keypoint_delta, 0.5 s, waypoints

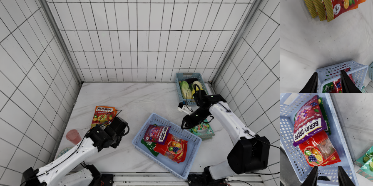R 254 735 375, -40 91 -5, 79 38 49, 36. L -120 751 334, 10 87 49, 42 -48 77, 35. Camera 890, 0 76 65, 100 0 0

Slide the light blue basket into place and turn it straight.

R485521523579527461562507501 L622497490523544414501512403
